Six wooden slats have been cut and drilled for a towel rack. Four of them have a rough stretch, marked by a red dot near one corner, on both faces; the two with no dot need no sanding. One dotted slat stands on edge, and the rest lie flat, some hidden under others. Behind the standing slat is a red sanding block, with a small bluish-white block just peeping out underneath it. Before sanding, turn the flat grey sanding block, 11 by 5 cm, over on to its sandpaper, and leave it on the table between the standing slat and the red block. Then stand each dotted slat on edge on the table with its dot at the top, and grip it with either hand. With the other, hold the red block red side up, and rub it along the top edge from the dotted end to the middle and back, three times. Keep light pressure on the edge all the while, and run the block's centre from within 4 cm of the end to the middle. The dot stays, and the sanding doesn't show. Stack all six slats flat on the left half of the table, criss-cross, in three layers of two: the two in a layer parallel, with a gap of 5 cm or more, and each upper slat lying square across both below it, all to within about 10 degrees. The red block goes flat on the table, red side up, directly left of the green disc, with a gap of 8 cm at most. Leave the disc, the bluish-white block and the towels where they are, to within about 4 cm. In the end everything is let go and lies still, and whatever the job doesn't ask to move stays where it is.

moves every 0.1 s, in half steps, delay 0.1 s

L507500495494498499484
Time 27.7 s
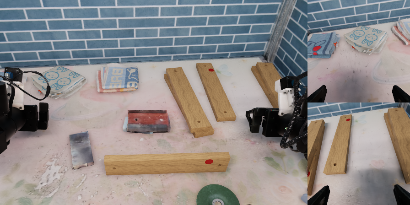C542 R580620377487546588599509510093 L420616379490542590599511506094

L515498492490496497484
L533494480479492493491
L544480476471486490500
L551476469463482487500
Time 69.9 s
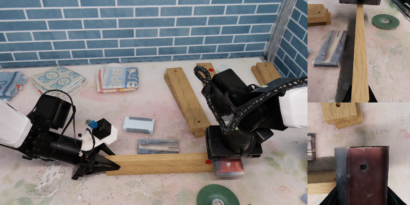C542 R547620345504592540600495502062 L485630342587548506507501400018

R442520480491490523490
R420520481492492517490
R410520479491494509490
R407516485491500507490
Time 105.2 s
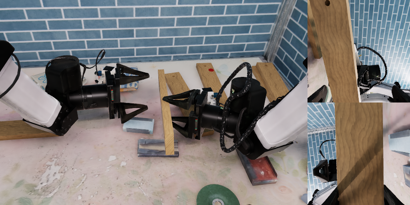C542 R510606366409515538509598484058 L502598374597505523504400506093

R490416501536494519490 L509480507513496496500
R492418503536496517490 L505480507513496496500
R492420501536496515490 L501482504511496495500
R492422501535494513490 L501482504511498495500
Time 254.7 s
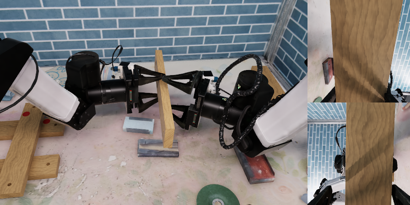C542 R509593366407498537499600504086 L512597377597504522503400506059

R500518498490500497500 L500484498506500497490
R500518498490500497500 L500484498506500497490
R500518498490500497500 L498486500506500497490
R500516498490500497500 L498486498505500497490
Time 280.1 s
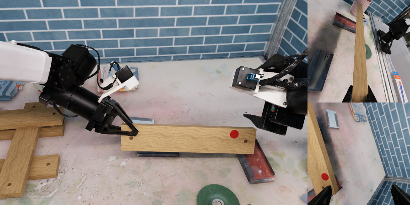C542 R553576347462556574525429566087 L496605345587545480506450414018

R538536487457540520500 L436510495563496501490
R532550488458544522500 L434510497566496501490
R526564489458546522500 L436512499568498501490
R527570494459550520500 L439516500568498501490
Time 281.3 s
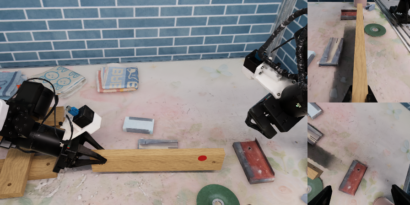C542 R562592350486579560579473554087 L479618339589546502504497400018

R530580486461556517500 L492506515505494505490
R529580484461554517500 L492506513505494507490
R529580484461554517500 L492508511503494506490
R529580482461554517500 L495506505501496504490
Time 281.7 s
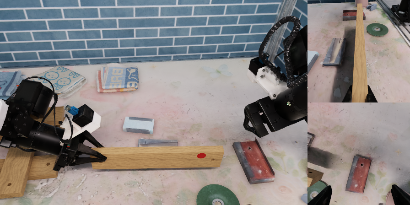C542 R565600351492586551592487536087 L479619340588546504505500400018

R523582479468544514500 L495504503
R517576478474532511500
R513570480481524507500
R510560485485518506500
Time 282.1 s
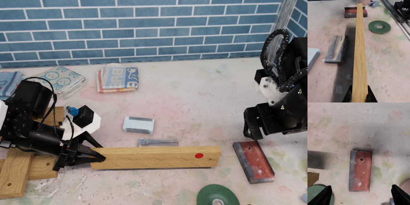C542 R568609351496591541598496520087 L478619341588548506506501400018

R508550487489514505500
R506544487492510503500
R504542486492508503500
R504542484492506503500
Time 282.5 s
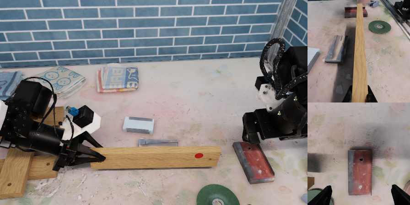C542 R569613351496592540599497515087 L478619341588548506506501400018

R504544484490506501500
R504544482490506501500
R504540482490506501500
R505534480490504501500
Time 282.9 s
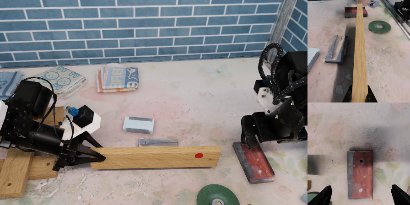C542 R569616351496592540599498514087 L478619341588548506506501400018

R505528480490504501500
R505526480490504501500
R505526480490504501500
R505526478490504501500
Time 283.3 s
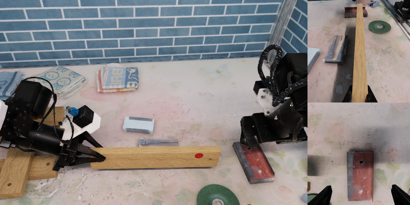C542 R569617351496592540599498514087 L478619341588548506506501400018

R505524480490504501500
R504514486494504501500
R501506494
R501502496
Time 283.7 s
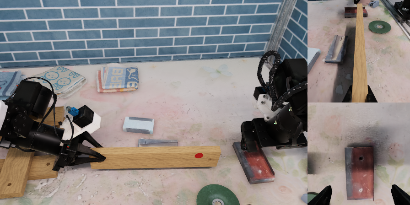C542 R569620350497593537599498512087 L478619341588548506506501400018

hold
hold
R499502496
R499502496
hold
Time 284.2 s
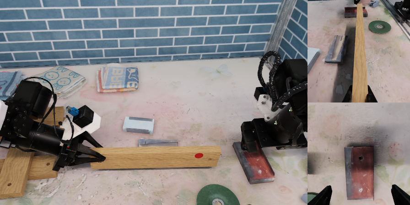C542 R569620349497593537599499512087 L478619341588548506506501400018

hold
hold
R498514500 L500508500
R498528500500498500500 L500520500500500502490
R498554502500496500500 L500534500
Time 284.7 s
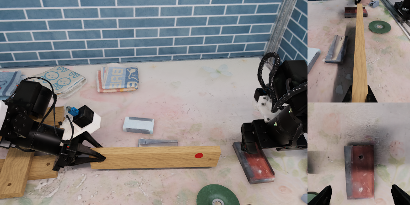C542 R569622348497594535599499512087 L478620341588548506506501400018

R497568510 L500548498499500504490
R498562518506496501500 L499550496
R497544524510496501500 L500542498
R498520532514496500500 L500530502
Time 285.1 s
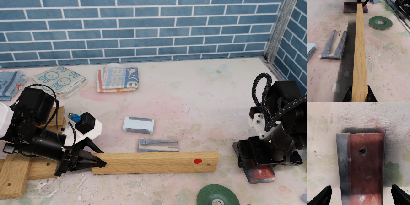C542 R569633345497595530599499512087 L478625340587548505506499400018

R498508532514496500500 L500522502
R498502526512496500500 L500518500
R499500520508496499500 L499516496
R500498514506496499500 L499516496
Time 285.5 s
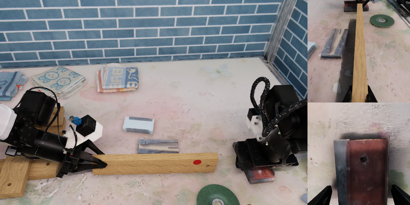C542 R569635347496594534599499512087 L478627341588548506506501400018

R500498512506496499500 L499514494
R501498510504496499460 L499514494
R501498510504496499460 L499514494
R499498508504498499460 L499514496
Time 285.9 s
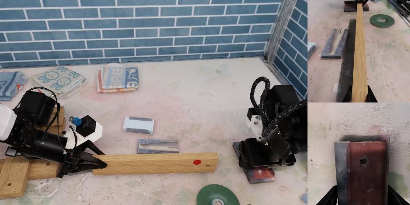C542 R569635348496594535599499513065 L478627341588548506506501400018

R499498508504498501460 L498510498
R499498506502500500460 L498510498
R499500504502500500460 L496508497
L496508499
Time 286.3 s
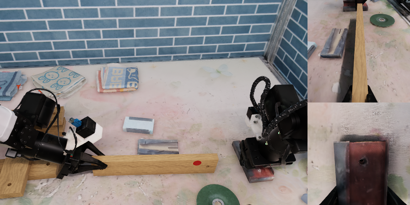C542 R569635349496593536599499514062 L478628341588548506506502400018

L496508499
R499474506502500500490 L496508497
R501448508504500501490 L496508497
R495420503 L496508499
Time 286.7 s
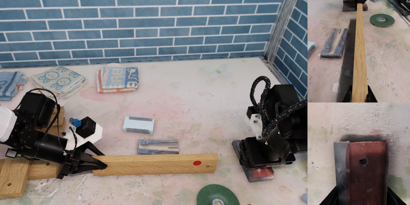C542 R569635349496593536599499514062 L478628341588548506506502400018

R490396503 L496508497
R487402494502502500490 L496508497
R467422477494504499490 L498506498
R447440462488508498490 L496506497
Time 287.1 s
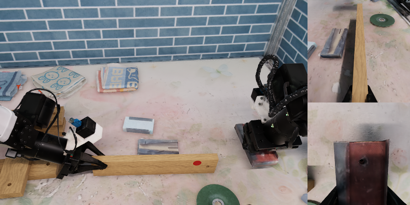C542 R567621352495591541599499514062 L478628341588548506506502400018

R447454460488510498490 L496506499
R444462464492514499490 L496506499
R444470468496518497490 L498506498
R433474470498518498490 L498506498
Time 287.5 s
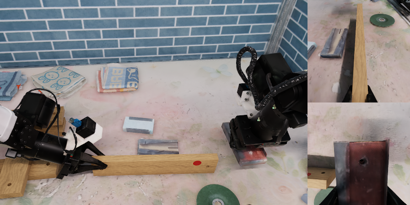C542 R555616346494593535599501516062 L478628341588548506506502400018

R450478481500518498490 L498506498
R461486489502520498490 L496506499
R469494492503518496490 L496506499
R469496494503516496490 L498506500
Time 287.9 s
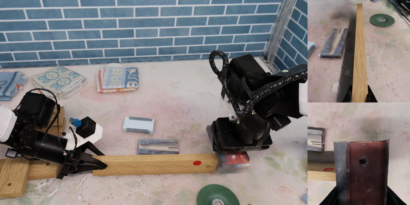C542 R546615343494594535599502513062 L478628341588548506506502400018

R472494498503514496490 L498506500
R477490503505514497490 L498504500
R481486505506512497490 L498504500
R487484504506510499490
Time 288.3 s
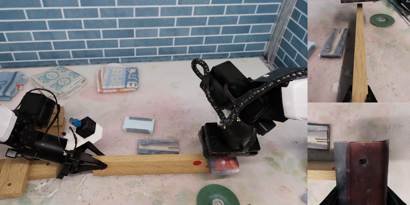C542 R541617341496594533600501510062 L478628341588548506506502400018

R493488507508508499490
R493492507508508499490
R493498507508506497490
R491504505506504497490
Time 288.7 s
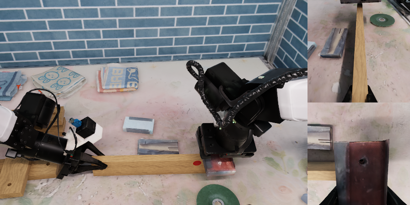C542 R539617341496594534600502508062 L478628341588548506506502400018

R497504506505504497490
R501500504505504497490
R506498503505504495490
R506498501505504495490
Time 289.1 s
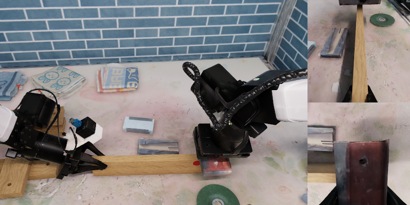C542 R538618341495594535600502508062 L478628341588548506506501400018

R506498501503504494490
R506498499503504494490
R506498499503504496490
R506498499
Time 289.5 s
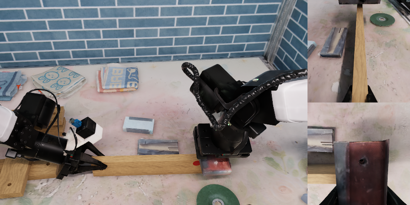C542 R538618342497593536600501507062 L478628341587548506506501400018

R504498499
R504498499
R503500496
R503500496
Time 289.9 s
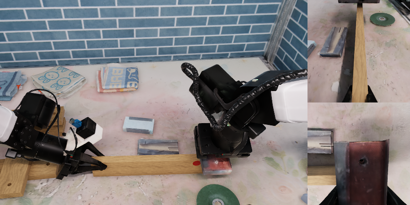C542 R538618342498593537600500506062 L478628341587548506506501400018

hold
hold
hold
hold
hold
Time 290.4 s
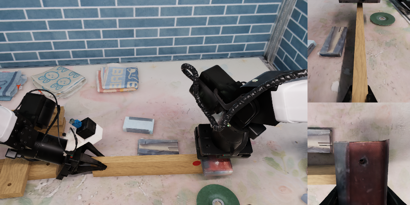C542 R539618341499593536600499506062 L478628341587549506507501400018

hold
R498502500
R498508500
R498512500
R496514501
R479508505503500510490
R465502507504500517490
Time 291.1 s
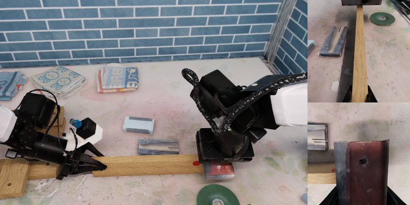C542 R540620340500594535600498506062 L478628341587549506507501400018

R443498506504500517490
R425498504502500514490
R407500501500500512490
R396498508501502510490
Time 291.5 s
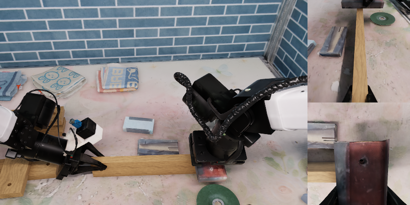C542 R532621339496593536600501508062 L478628341587549506507501400018

R418498509501504510490
R420498507501506508490
R419500505499506508490
R419500505499506506490
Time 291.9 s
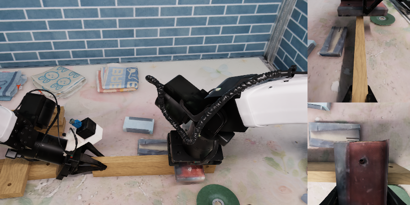C542 R520620339494593536600504508062 L478628341587549506507501400018

R415500504499506506490
R415500502499506504490
R425502502
R423502501
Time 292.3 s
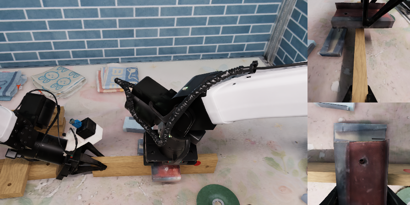C542 R508620338492593536599506508062 L478628341587549506507501400018

R423502501
R439502504
R491504507502506484490
R545506508502506470490
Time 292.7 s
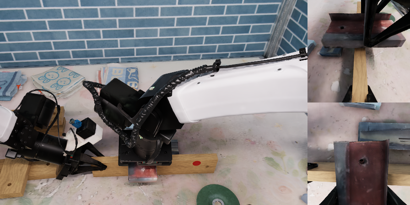C542 R497620338491593536599506508062 L478628341587549506507501400018

R579508511502506470490
R593508515501504478490
R575506513502502488490
R587502514501502490490
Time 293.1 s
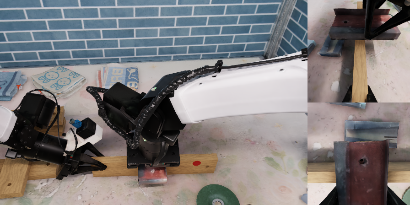C542 R507621338500593536600497506062 L478628341587549506507501400018

R589504512501498492490
R575504511501498492490
R579504511501498492490
R579506511501496494490
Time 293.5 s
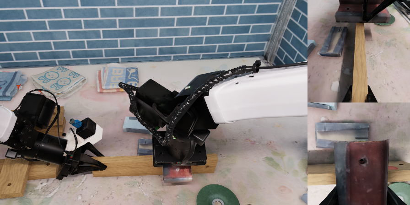C542 R518621339502593537600496505062 L478628341587549506507501400018

R572506508501496496490
R580506507499496494490
R578506507499494496490
R562506507497494495490
